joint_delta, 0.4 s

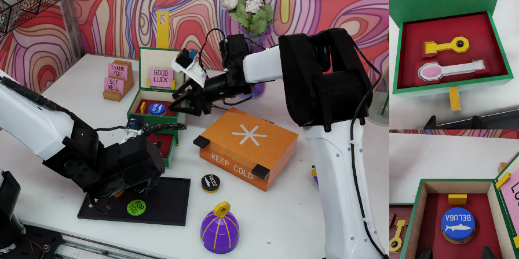R joints 31 130 96 -15 -56 -44, 391 88 103, -10 90 -43, 99 11 1, 44. L joints -69 83 28 -13 -47 -55, 209 119 38, 77 5 -64, 1 -100 -7, 29. Camera -243 -130 566, 74 20 -64, 26 -97 0

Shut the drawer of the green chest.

R501502504484507498501 L490546519503448411501
